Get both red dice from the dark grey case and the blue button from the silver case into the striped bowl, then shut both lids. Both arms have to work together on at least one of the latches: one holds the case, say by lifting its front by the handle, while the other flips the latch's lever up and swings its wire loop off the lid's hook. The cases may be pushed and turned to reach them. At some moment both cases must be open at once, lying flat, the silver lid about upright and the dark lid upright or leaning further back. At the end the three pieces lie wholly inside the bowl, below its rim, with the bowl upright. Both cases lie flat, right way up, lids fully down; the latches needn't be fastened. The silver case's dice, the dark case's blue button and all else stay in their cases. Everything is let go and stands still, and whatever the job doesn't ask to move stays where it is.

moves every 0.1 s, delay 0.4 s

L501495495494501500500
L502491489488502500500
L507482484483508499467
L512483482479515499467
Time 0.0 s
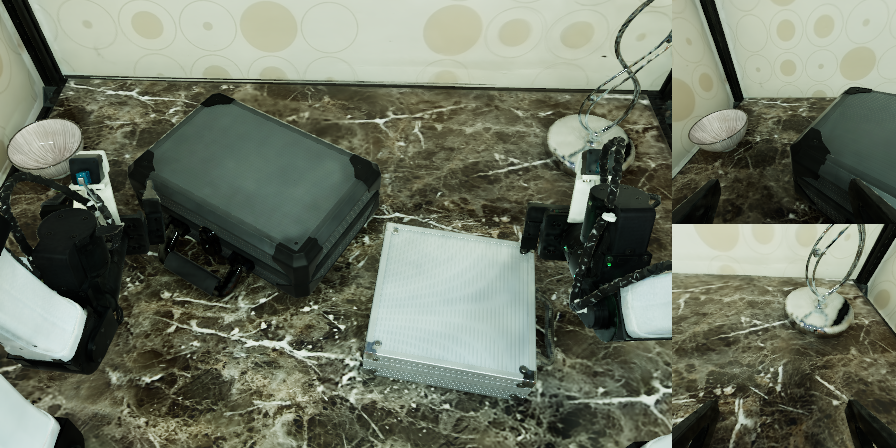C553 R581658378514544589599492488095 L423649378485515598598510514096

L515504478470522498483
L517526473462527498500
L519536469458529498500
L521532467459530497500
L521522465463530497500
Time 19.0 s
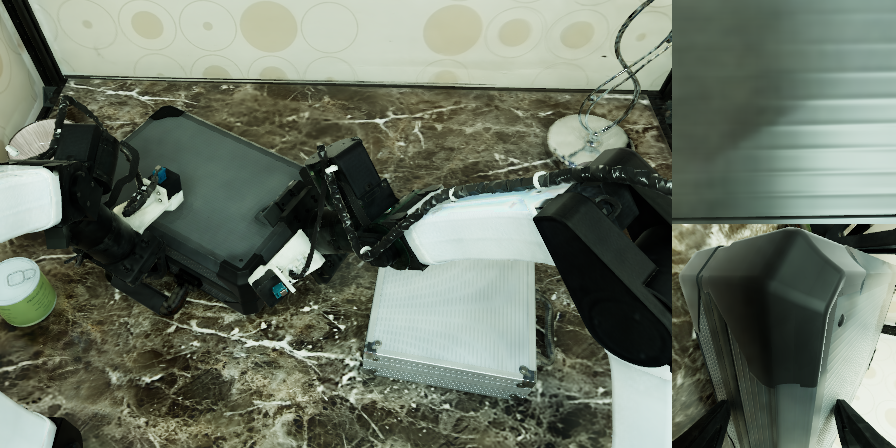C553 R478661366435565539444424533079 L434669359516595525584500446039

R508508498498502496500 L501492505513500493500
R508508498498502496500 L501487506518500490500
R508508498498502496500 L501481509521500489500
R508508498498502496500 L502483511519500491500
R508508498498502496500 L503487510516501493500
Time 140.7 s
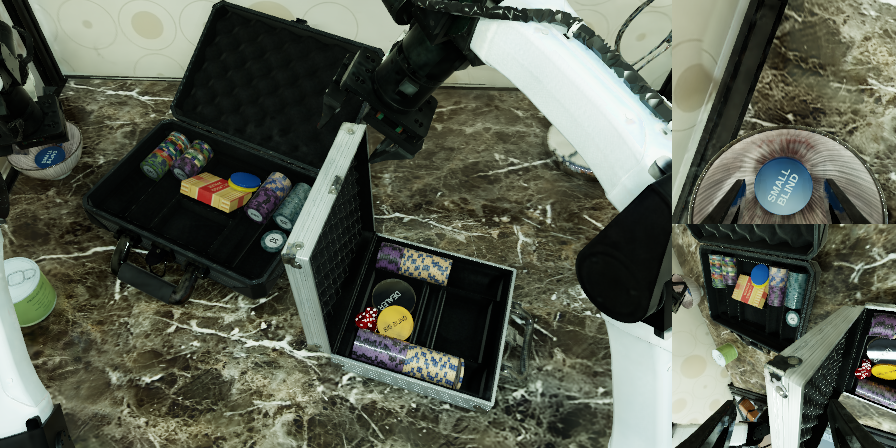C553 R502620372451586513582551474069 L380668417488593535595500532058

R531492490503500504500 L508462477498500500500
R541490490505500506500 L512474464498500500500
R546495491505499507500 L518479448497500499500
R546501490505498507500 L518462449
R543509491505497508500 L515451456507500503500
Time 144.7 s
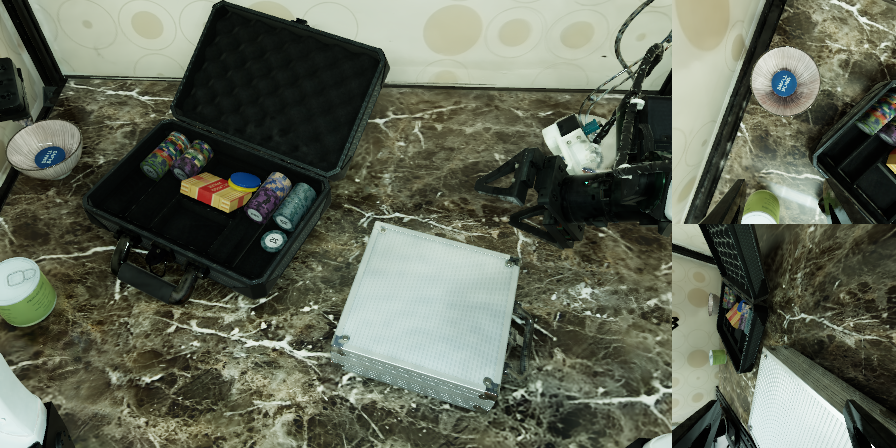C553 R549646372429556542564577506092 L389633391487592537595500532058

R466493573516496517500
R466488577515494519500
R468489570512492519500
R471495559508491518500
R476498542504492514500
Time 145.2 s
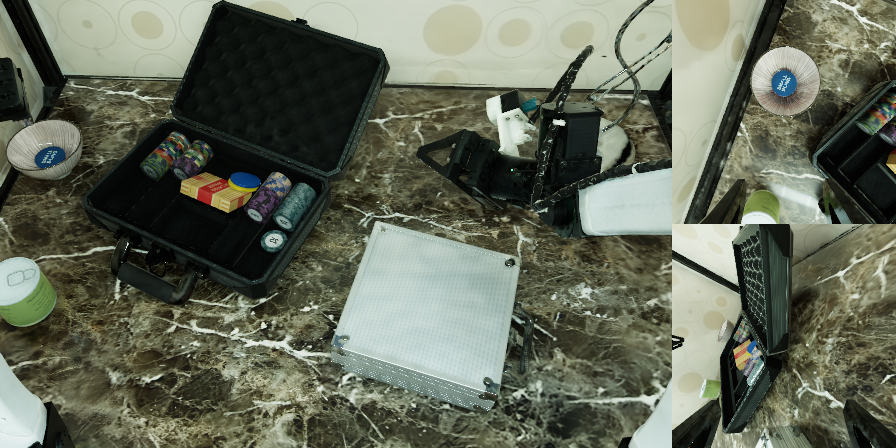C553 R534651395426536557558577527092 L389633391487592537595500532058

R480499530502494511500
R486499513501495508500
R490498503501496505500
R493500496501496503500
R494501496502497502500
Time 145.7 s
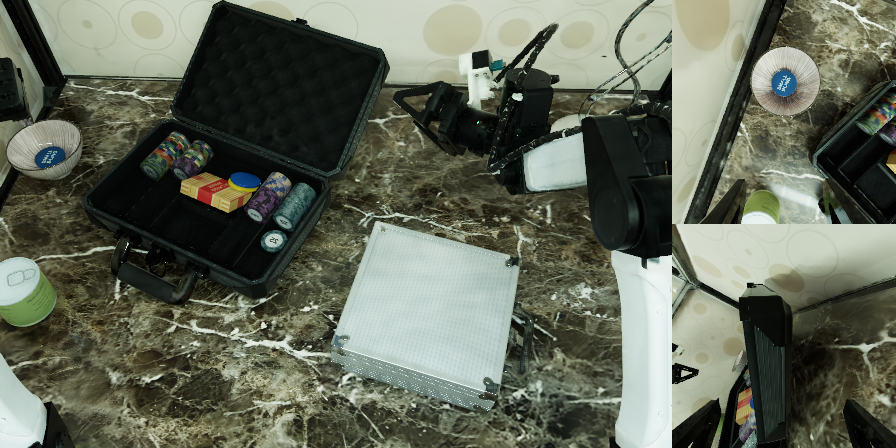C553 R526652424419515557542582538093 L389633391487592537595500532058

R494501496502497502500
R495501496502497502500
R495502497
R497503498
R498502499
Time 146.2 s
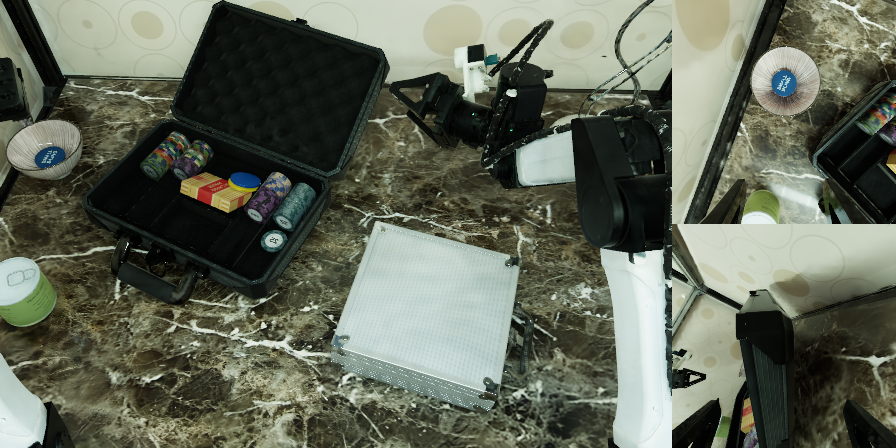C553 R524651427418512555538584538093 L389633391487592537595500532058

hold
hold
hold
hold
hold
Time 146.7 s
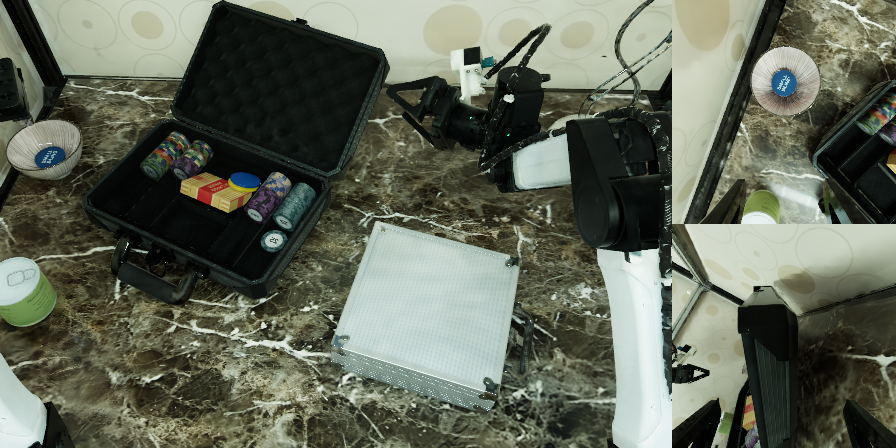C553 R523652426416510553535584540093 L389633391487592536595500532058

R493502505500501499500
R487504510499501499500
R477506515
R471510518497502499500
R473513518496503498500
R476514518495503498500
R484512515495504498500
